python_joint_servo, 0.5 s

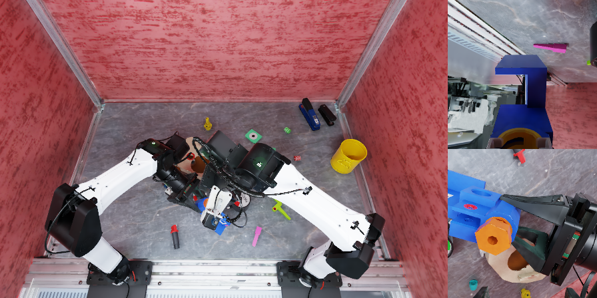R joints 56 90 103 -75 -9 -108, 180 3 285, 13 44 -89, 22 86 46, 48. L joints -32 97 74 -70 52 -93, 176 38 173, -45 -65 -62, 86 -50 -9, 36. Camera -83 -38 924, 52 1 -85, 1 -100 -1
right.servo_j([0.971, 1.571, 1.791, -1.316, -0.157, -1.884])
right.gripper.move(0.048)
left.servo_j([-0.552, 1.689, 1.299, -1.230, 0.911, -1.622])
left.gripper.move(0.036)

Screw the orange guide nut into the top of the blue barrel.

right.servo_j([1.007, 1.451, 1.648, -1.260, -0.124, -1.929])
left.servo_j([-0.551, 1.689, 1.299, -1.235, 0.913, -1.622])
left.gripper.move(0.000)
